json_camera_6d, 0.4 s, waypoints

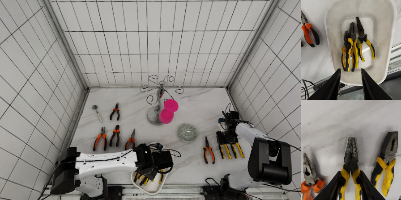R 426 248 905, 7 53 84, 100 -4 -6, 40. L -14 329 730, 1 48 88, 84 48 -27, 44. Camera 884, -1 -65 -76
{"right": {"position": [0.426, 0.248, 0.905], "rotation": [-0.002, -0.846, 0.532, 0.997, -0.040, -0.059], "gripper": 0.040}, "left": {"position": [-0.014, 0.329, 0.730], "rotation": [0.547, -0.739, 0.394, 0.837, 0.478, -0.266], "gripper": 0.044}}

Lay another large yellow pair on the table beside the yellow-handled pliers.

{"right": {"position": [0.423, 0.250, 0.912], "rotation": [-0.004, -0.847, 0.532, 0.999, -0.027, -0.036], "gripper": 0.000}, "left": {"position": [-0.016, 0.325, 0.727], "rotation": [0.534, -0.746, 0.398, 0.845, 0.479, -0.238], "gripper": 0.045}}
